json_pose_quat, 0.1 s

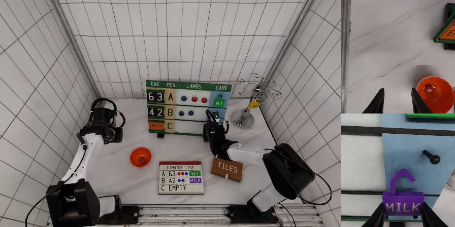R 402 -165 142, 91 -11 -41, -9 -99 7, 51. L 316 327 175, 50 -1 -87, -1 -100 0, 39. Camera -142 57 885, 65 0 -76, 0 -100 -1
{"right": {"position": [0.402, -0.165, 0.142], "rotation": [0.054, 0.839, -0.022, 0.542], "gripper": 0.051}, "left": {"position": [0.316, 0.327, 0.175], "rotation": [0.003, 0.966, -0.005, 0.257], "gripper": 0.039}}

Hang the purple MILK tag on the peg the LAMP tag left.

{"right": {"position": [0.423, -0.161, 0.175], "rotation": [0.032, 0.813, -0.039, 0.581], "gripper": 0.041}, "left": {"gripper": 0.038}}
